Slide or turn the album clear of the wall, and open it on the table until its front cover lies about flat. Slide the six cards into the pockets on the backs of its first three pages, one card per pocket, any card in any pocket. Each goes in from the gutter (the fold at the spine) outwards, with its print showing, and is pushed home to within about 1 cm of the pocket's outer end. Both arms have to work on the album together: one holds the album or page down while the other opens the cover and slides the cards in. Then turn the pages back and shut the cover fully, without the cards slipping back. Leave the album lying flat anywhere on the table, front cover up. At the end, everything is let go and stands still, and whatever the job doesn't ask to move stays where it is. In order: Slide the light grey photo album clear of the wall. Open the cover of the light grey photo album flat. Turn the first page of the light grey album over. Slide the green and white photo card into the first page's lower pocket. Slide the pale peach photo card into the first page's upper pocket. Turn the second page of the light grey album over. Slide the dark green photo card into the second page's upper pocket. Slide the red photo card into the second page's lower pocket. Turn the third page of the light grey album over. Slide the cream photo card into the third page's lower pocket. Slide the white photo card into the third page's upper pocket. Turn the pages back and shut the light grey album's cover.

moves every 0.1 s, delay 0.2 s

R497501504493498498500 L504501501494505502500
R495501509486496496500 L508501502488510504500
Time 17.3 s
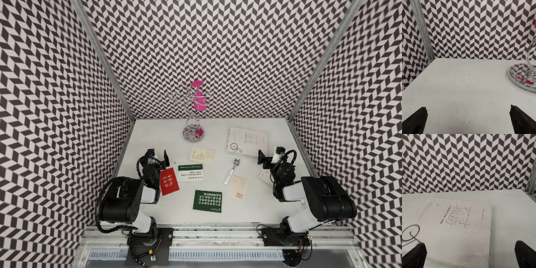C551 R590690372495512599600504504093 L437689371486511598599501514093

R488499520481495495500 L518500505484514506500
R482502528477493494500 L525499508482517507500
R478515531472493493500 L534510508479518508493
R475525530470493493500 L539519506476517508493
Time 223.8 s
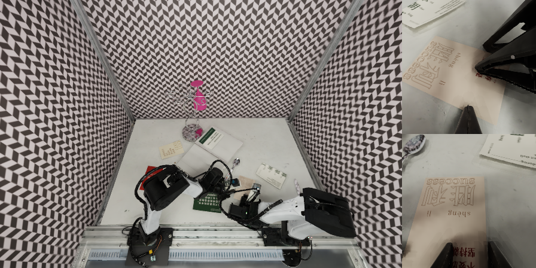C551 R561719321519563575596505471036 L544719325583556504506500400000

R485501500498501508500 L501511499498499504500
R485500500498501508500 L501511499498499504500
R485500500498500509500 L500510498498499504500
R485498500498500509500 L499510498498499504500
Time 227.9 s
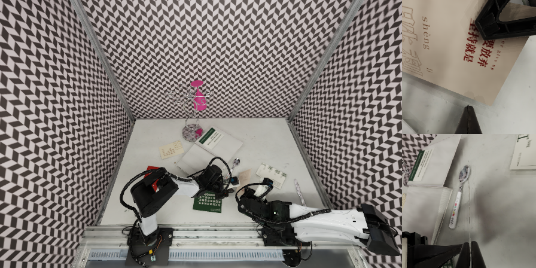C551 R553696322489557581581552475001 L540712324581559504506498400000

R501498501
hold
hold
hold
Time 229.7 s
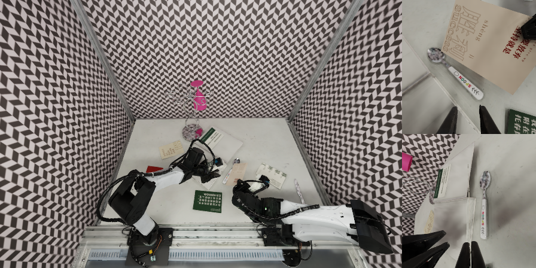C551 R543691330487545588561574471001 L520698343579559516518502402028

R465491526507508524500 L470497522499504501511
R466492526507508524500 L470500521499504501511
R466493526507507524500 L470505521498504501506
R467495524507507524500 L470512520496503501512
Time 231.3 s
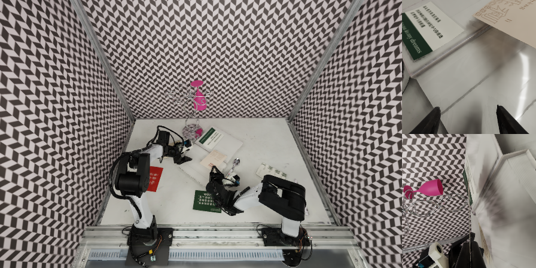C551 R515697352493518598497598481001 L482707376574562525527507404063

R498501501501500505500 L502519500498502497500
R498503500500499504500 L502518497497502498500
R498504500500499503500 L502519495496502498500
R498505500 L502519494495502498500
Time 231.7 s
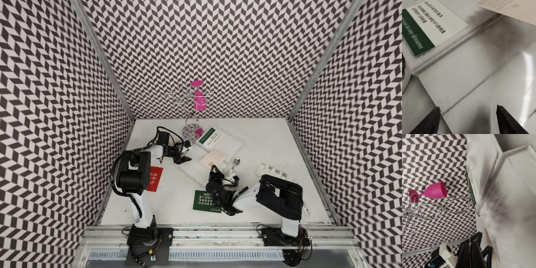C551 R515696352494516599491598483001 L482710377574562526526509404063

R499505500 L502521494495502498500
R499504500 L501523493494502498500
R499503499 L501522493495502498500
R500503499 L502518493495502498500
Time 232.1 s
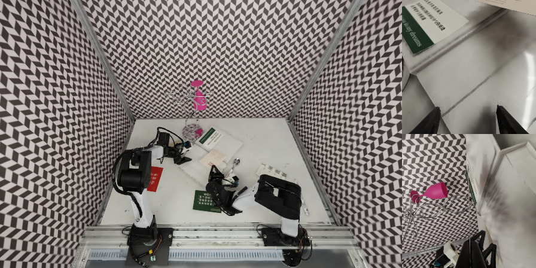C551 R515697352494516599489598484001 L482712378574561527526510404063

R500503499 L501516493495502498500
R500503499 L501515493495501498500
R501502500 L501515492494501498500
R501502500 L501515492494501498500
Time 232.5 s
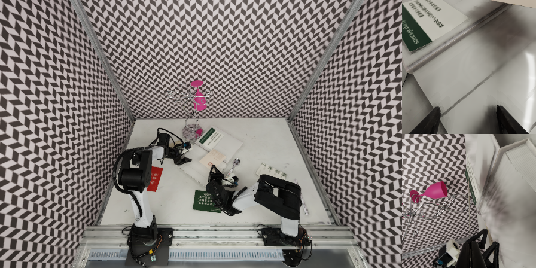C551 R514697352493516599488598483001 L482713378575561527526510404063

L501516492493501499500
L500515492494501499500
L500515493494501501500
L499514493494500502500
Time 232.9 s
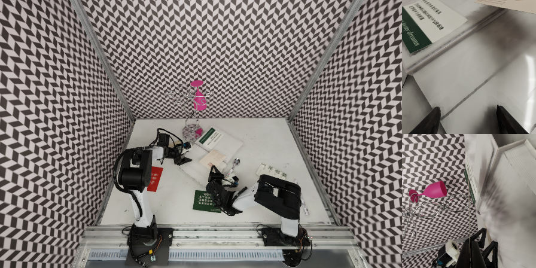C551 R514697352493516598489598483001 L482713378577558526526510404063

L498514494495499504500
L498513494496499504500
L498513494496499504500
L498513494495499504500
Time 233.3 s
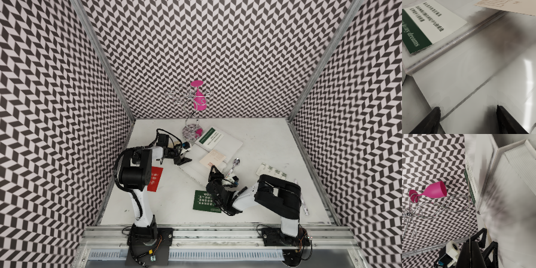C551 R514697352493516598489598483001 L482713378579556525525508404063

L498513494496499504500
L498512495496499504500
L498512495496499504500
L498512495496499504500
L498512495496499504500
L498512494496499504500
L498512495496499504500
R501505497501499499500 L498514495496499504500
R501510495 L498516495496499504500
R501513495 L498516495496499504500
R499509497502499501500 L498516495496499504500
R498501499503499503500 L498516494496499505500
R497500499503499503500 L498516494496499505500
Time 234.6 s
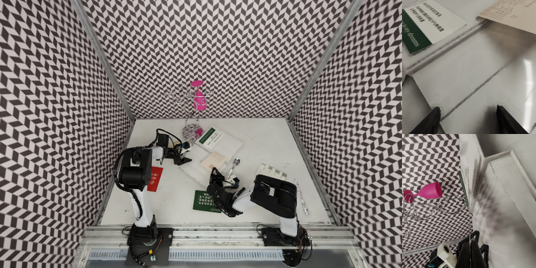C551 R516702351493517598493598482001 L482713378579556525525508404063

R497501499503499503500 L498516494496499505500
R497503499503500502500 L498516494496499505500
R498502499 L498516494496499505500
R498504499 L498516494496499505500
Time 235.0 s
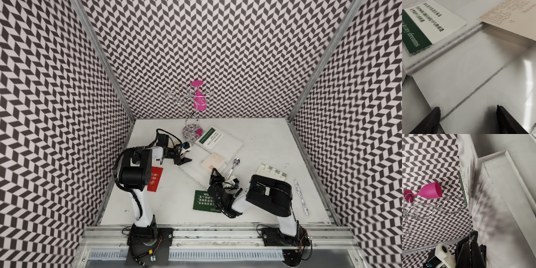C551 R516704352493515599491598484001 L482713378579556525525508404063

R499506498501499499500 L498516494496499505500
R499508498 L498516494496499505500
R499507498 L498516494496499505500
R499507498 L498516494496499505500
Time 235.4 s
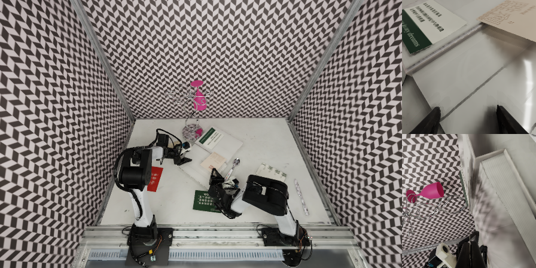C551 R516705352493513599490599486001 L482713378579556525525508404063

R499506498 L498516494496499505500
R499506497 L498516494496499505500
R499506497 L498516494495499505500
R499506497 L498516494495499505500
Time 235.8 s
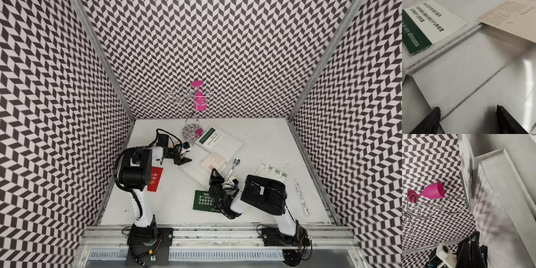C551 R516705352493512599489599487001 L482713378579556525525508404063

R499506498 L498516494496499505500
R499506498 L498515495496499505500
R499505498 L498515495496499505500
R499505498 L498516494496499505500
R500505498 L498515495496499505500
R500504498 L498516495496499505500
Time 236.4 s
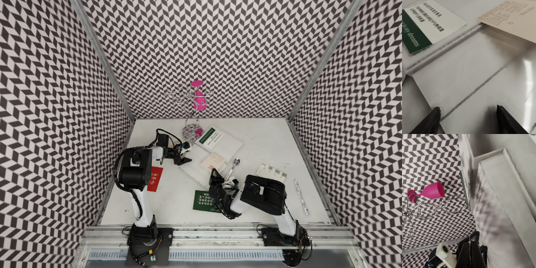C551 R516705352493512599489599487001 L482713378579556525525508404063

R500504498 L498515495496499505500
R500504499 L498515495496499505500
R500503499 L498516495496499505500
R501503499 L498516495496499505500
R501503499 L498515495496499505500
R501503499 L498515495496499505500
R500503500 L498515495496499505500
R500503500 L498516495496499505500
R500503500 L498516494496499505500
R500502500 L498516495496499505500
R500502500 L498515495496499505500
R500502500 L498515495496499505500
R500502500 L498515495496499505500
L498516495496499505500
L498515495496499505500
L498516495496499505500
L498516495496499505500
R501503502501500499500 L498515495496499505500
R502504504 L498515494496499505500
R504504507502499499500 L498515495496499505500
R506503510502499499500 L498516495496499505500
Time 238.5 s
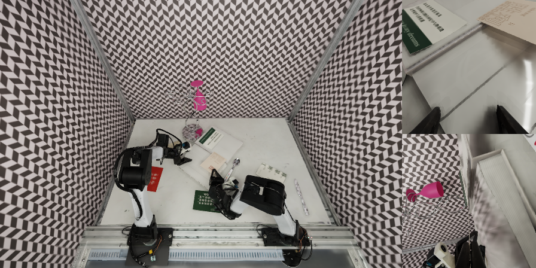C551 R516706351493512599491599487001 L482713378579556525525508404063

R506501512503499499500 L498515494496499505500
R508499514 L498515494496499505500
R507498512 L498515495496499505500
R507497511502500500500 L498515495496499505500
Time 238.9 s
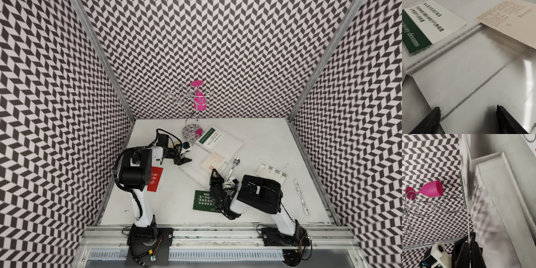C551 R516707353492510599494599489001 L482713378579556525525508404063

R507496511 L498516495496499505500
R508495511503501500500 L498516495496499505500
R509495511503501500500 L498515495496499505500
R509494510503501500500 L498516495496499505500
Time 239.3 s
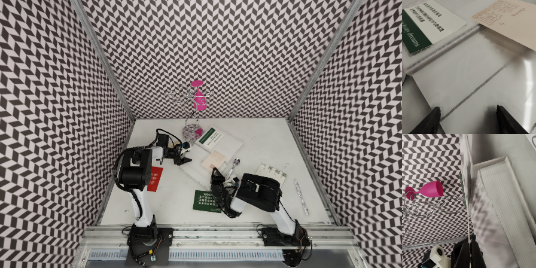C551 R517707355491510599495599490001 L482713378579556525525508404063

R509493510 L498515495496499505500
R508493509 L498515495496499505500
R508493508502502501500 L498516495496499505500
R507493507502503501500 L498516495496499505500
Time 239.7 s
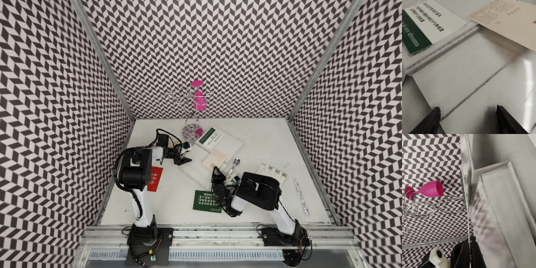C551 R518707356490509599495599490001 L482713378579556525525508404063

R507493506502503501500 L498515495496499505500
R507493506502503501500 L498515495496499505500
R507493506502503501500 L498516495496499505500
R506493505502503501500 L498516495496499505500
R504493503 L498516495496499505500
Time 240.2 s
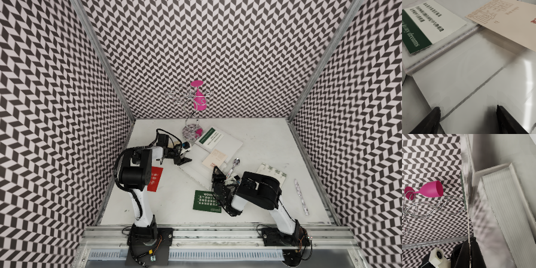C551 R518707357490509599495599490001 L482713378579556525525508404063

R503493502 L498515495496499505500
R502494501 L498516494496499505500
R502494501 L498515495496499505500
R501494501 L498515495496499505500
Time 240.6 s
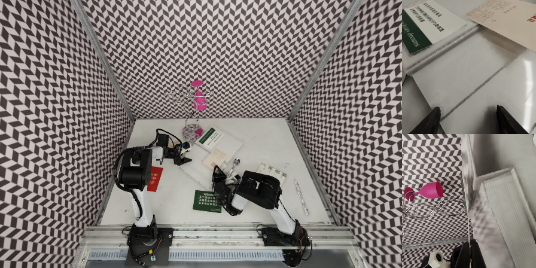C551 R519707358490509599496599490001 L482713378579556525525508404063

R501495501 L498516495496499505500
R501495501 L498515495496499505500
R501495501 L498515495496499505500
R500495500 L498516495496499505500
R499496500 L498515495496499505500
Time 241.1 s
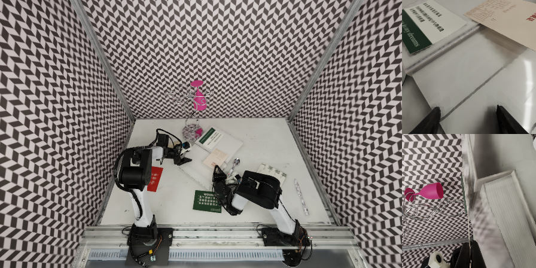C551 R520707358491509599497599491001 L482713378579556525525508404063

R499496500 L498515495496499505500
R499496500 L498515495496499505500
R499496500 L498515495496499505500
R499496500 L498515495496499505500
R499496500 L498516495496499505500
R499497500 L498515495496499505500
R499497500 L498516495496499505500
R499497500 L498515495496499505500
R499497500 L498515495496499505500
R499497500 L498515495496499505500
R499497500 L498515495496499505500
R499497500 L498516495496499505500
R499498500 L498516495496499505500
R500498500 L498515495496499505500
R500498500 L498515495496499505500
R500498500 L498515495496499505500
L498515495496499505500
L498516495496499505500
L498515495496499505500
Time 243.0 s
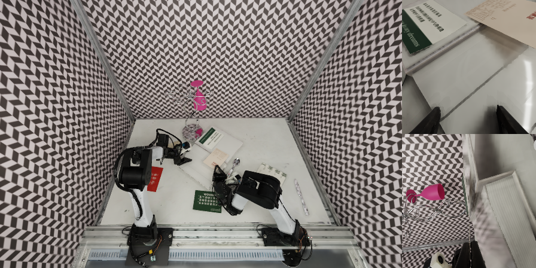C551 R520707358492509599495599491001 L482713378579556525525508404063

L498515495496499505500
R500497501500500500531 L498515495496499505500
R500496501500500500531 L498515495496499505500
R499497490498499500530 L498515495496499505500
R499500479496498500511 L498515495496499505500
R500503472494498500506 L498515495496499505500
R499505471494498501500 L498516495496499505500
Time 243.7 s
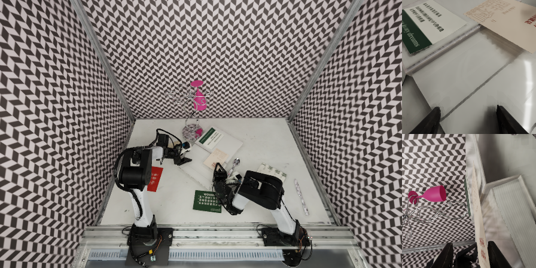C551 R521705357494509599497600491038 L482713378579556525525508404063

R500507479494499502500 L498515495496499505500
R498507484495500502500 L498515495496499505500
R496505488497500502500 L498516495496499505500
R493503489498499502500 L498516495496499505500
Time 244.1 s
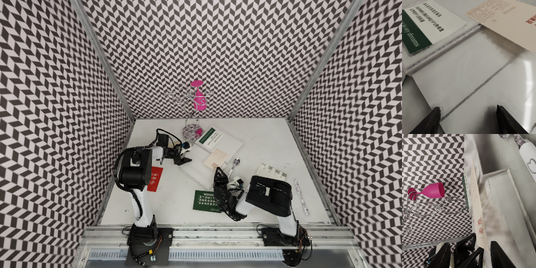C551 R521704349493513599498599487041 L482713378579556525525508404063

R492501491498499502500 L498515495496499505500
R491499492499499503500 L498515495496499505500
R490497493499499504500 L498515495496499505500
R489497493499499504500 L498515495496499505500
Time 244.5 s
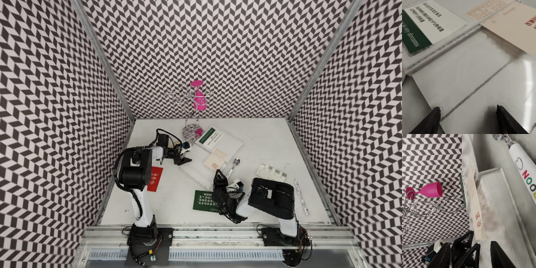C551 R520704346493514599499599486041 L482713378579556525525508404063

R491498494499499504500 L498516495496499505500
R492499496499499504500 L498515495496499505500
R494501497499499503500 L498515495496499505500
R494501498499499503500 L498515495496499505500
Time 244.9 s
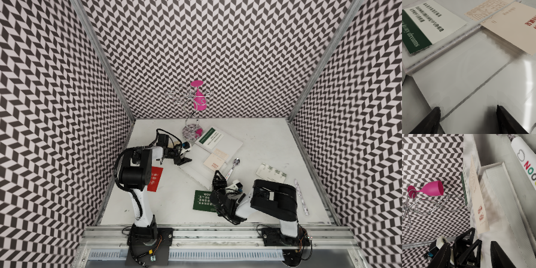C551 R519703344494514599499599486041 L482713378579556525525508404063

R494501499499498504500 L498515495496499505500
R493500499499498504500 L498515495496499505500
R493500499499498505500 L498516495496499505500
R493500499499498504500 L498515495496499505500
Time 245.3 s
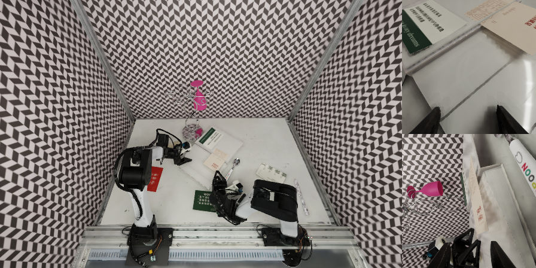C551 R519703344494515599500599485041 L482713378579556525525508404063

R494500499500498503500 L498516495496499505500
R496501499 L498515495496499505500
R497502500 L498515495496499505500
R498501500 L497516495496499505500
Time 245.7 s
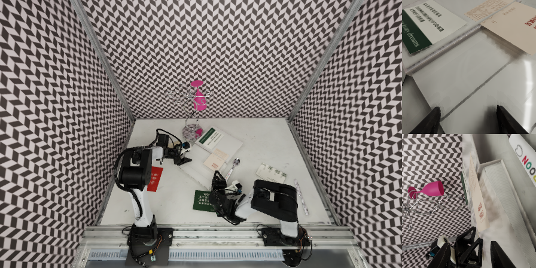C551 R518702344494515599497599485041 L482713378579556525525508404063

R499502500 L498516495496499505500
R500502500 L498515495496499505500
R500503500 L497515495496499505500
R501503500 L498515495496499505500
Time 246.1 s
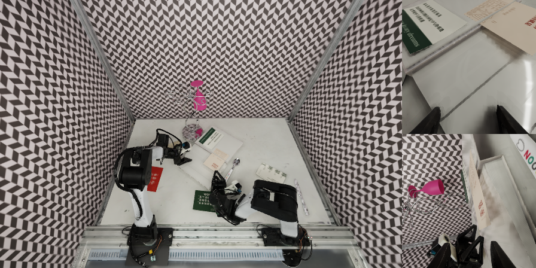C551 R517702344492514599495599485041 L482713378579556525525508404063

R501504500 L498515495496499505500
R501504500 L498515495496499505500
R501503500 L498515495496499505500
R501502500 L498515495496499505500
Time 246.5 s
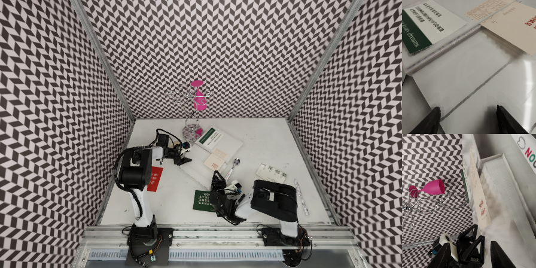C551 R517702344492514599495599485041 L482713378579556525525508404063

L498516495496499505500
L498515495496499505500
R498494497499498492500 L497515495496499505500
R496487495498495485500 L498515495496499505500
R492481494497493479500 L498516495496499505500
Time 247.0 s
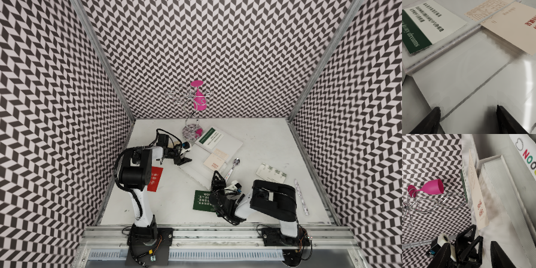C551 R517703344492514599496599485041 L482713378579556525525508404063

R489475494497492477500 L498516494496499505500
R486479495497492475493 L498516495496499505500
R487487494496491472493 L498515495496499505500
R488492494496491470491 L497515495496499505500
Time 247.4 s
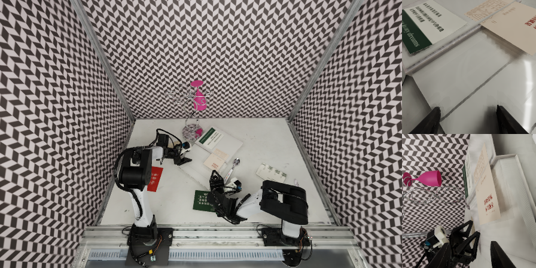C551 R515698343489518598514598484040 L482713378579556525525508404063

R489493494496491470494 L498515495496499505500
R488493495496492471491 L498515495496499505500
R487493496497492472494 L498516495496499505500
R487494496497492472491 L498515495496499505500
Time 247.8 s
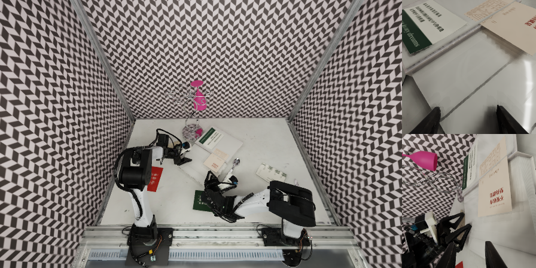C551 R510696341486525596541590483028 L482713378579556525525508404063

R488497497497491472494 L498515495496499505500
R488501497496491471491 L497516495496499505500
R488505497496491470494 L497515495496499505500
R488509497496491470493 L498515495496499505500
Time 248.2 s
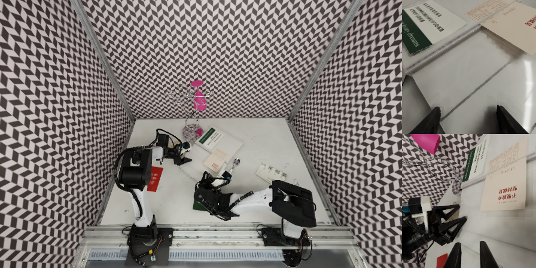C551 R505694341485531594563576485017 L482713378579556525525508404063

R489511497496491470500 L498515495496499505500
R491511497496492470491 L498515495496499505500
R491509497496492471494 L498515495496499505500
R493509497497492471500 L497515495496499505500
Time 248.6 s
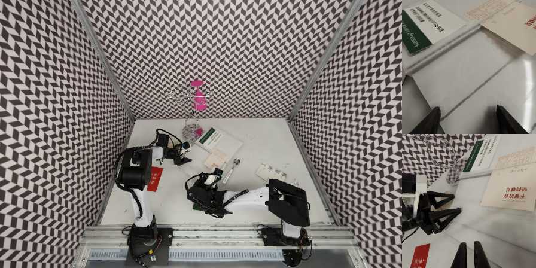C551 R500695341486538592582557489003 L482713378579556525525508404063

R495509498497492471500 L498516495496499505500
R497510498497492470500 L498515495496499505500
R497509498496492471500 L498515495496499505500
R500508498496491471500 L498515495496499505500
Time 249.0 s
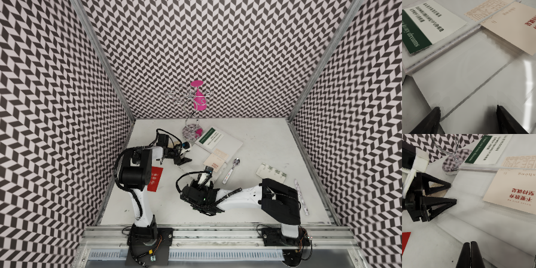C551 R496698340489544589594533495000 L482713378579556525525508404063

R502507498497491471500 L498516495496499505500
R507511503496494478500 L498515495496499505500
R511515508496496486500 L498515495496499505500
R515517513495499493500 L498515495496499505500
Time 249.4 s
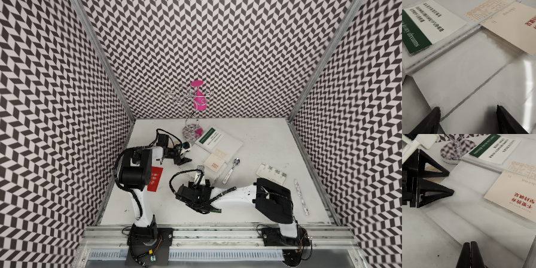C551 R495701340494549587600508503000 L482713378579556525525508404063

R517518517495500496500 L497516495496499505500
R516515518495501498500 L498516495496499505500
R512511516496500500500 L498515495496499505500
R509508512497500501500 L497516495496499505500
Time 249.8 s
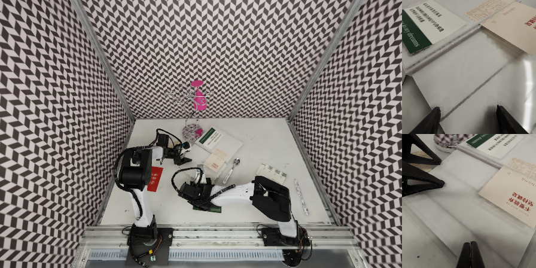C551 R499706343496554584600498505000 L482713378579556525525508404063

R507505509 L498515495496499505500
R506502508498500502500 L498515495496499505500
R505501508 L498515495496499505500
R507501509498501502500 L497515495496499505500
